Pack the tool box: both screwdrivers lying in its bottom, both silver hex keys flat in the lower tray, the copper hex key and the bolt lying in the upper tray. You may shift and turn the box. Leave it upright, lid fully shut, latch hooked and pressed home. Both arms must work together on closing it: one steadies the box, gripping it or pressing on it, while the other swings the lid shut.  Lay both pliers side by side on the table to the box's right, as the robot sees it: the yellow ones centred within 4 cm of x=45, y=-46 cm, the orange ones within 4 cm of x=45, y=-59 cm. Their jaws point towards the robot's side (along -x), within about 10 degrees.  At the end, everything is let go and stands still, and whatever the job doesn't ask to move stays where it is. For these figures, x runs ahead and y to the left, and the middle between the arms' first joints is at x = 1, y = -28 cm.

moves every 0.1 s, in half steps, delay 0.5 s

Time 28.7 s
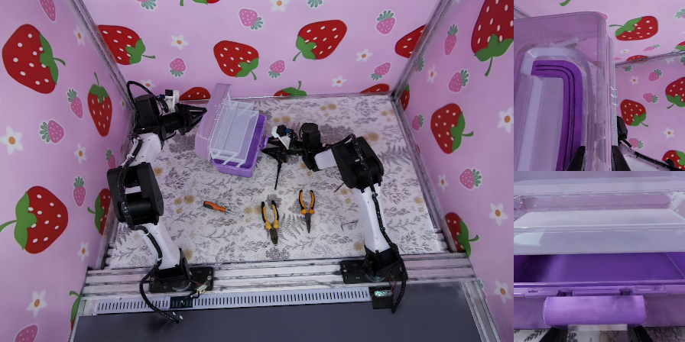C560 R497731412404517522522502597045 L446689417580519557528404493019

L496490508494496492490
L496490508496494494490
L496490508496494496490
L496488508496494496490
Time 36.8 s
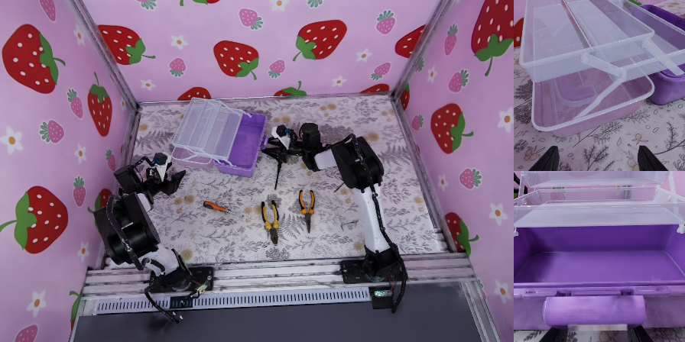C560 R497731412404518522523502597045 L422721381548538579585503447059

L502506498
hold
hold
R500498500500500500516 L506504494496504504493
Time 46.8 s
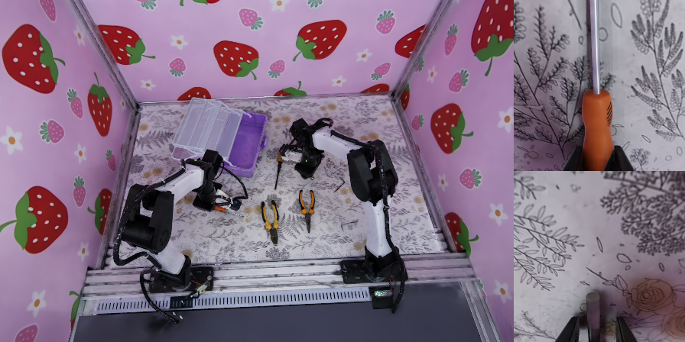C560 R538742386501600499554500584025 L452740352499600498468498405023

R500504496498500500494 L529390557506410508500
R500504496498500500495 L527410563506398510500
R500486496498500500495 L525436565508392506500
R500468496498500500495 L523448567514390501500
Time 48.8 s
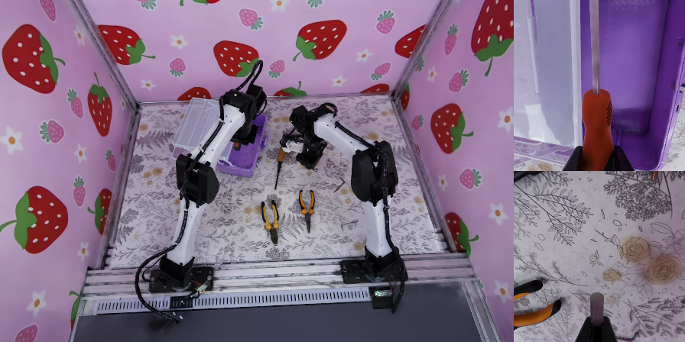C560 R539727385504600493554504584006 L475712401483597518596521482023

R498506500 L490568504487498511500
R498508500 L488564501488498509500
R498508502 L488558499492498508500
R498508502 L490554502496500506500
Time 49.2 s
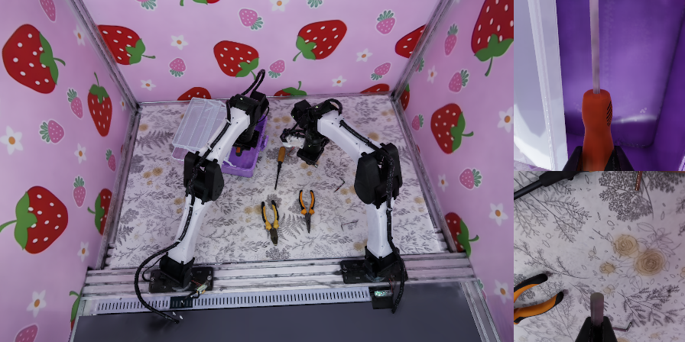C560 R538720386501600499554501584006 L476722401479597512596523482023

R498508502 L490542504
R498506502 L490528506
R500506502 L494510510
R500506500 L492508508
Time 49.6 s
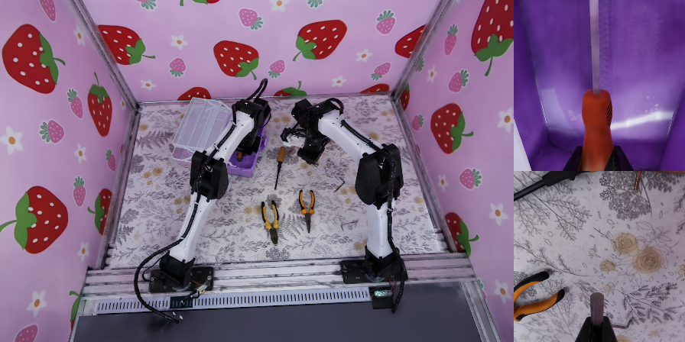C560 R538719386501600499554501584006 L476732401475597505595525480023

R500508500 L490508504
R502508498 L490508504
R502508498 L490508502
R502504498 L490504502
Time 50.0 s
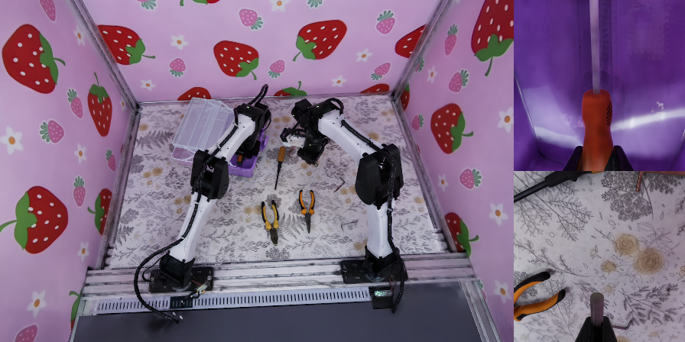C560 R538719386500600499553501585006 L476736401475597503595525480023

L492502502
L494500502
L496498502
L496498502
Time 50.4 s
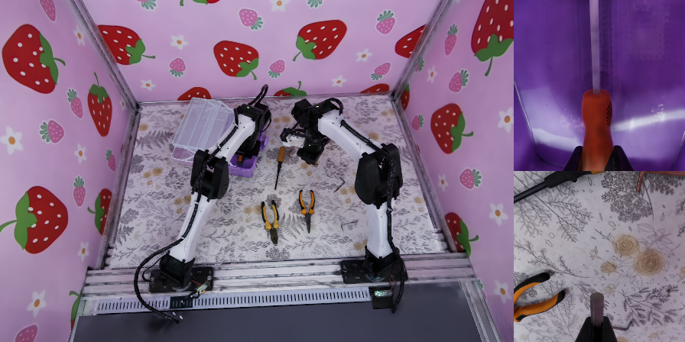C560 R538720386500600498553501585006 L476737401475597504595525480023

L498496500
L500496502
hold
hold
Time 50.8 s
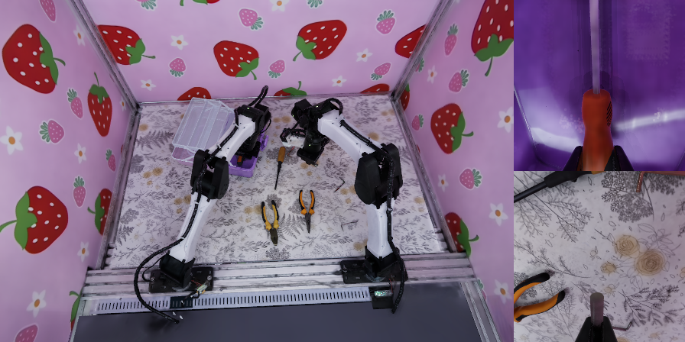C560 R538720386500600498553501585006 L475738401474597503594526480023

hold
hold
hold
hold
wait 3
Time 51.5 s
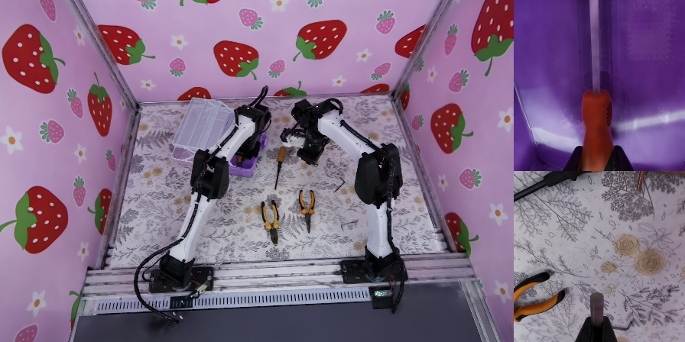C560 R538720385501600498553502585006 L475738401473596504594527480023

hold
R492506496502492500500 L500504498500498500514
R484514489502482500500 L500502500500498500507
R463530474502456500500 L500504498
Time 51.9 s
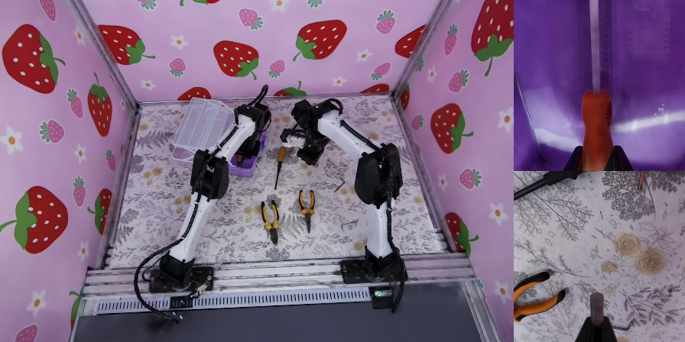C560 R538720385501600498553502585006 L475737402474596504594527480023

R442538465504432502500
R420548454506410504500
R410552452508398506500
R425552467510412508500
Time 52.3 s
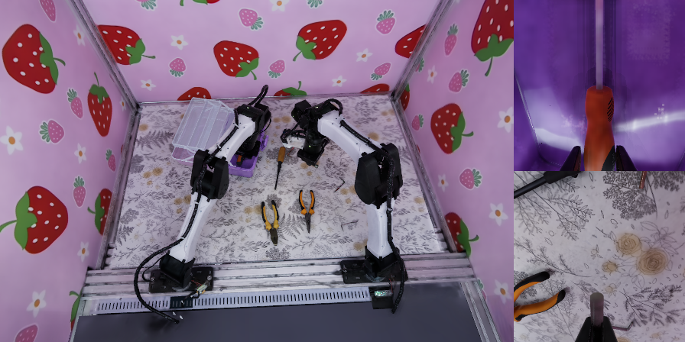C560 R539722384502600496552503585006 L475737401474596504594527480033

R441550483510430508500
R462544500510456506500 L500476500504500500500
R476542509508474506500 L500448502508500498500
R484530509506486504500 L500408502518500493500
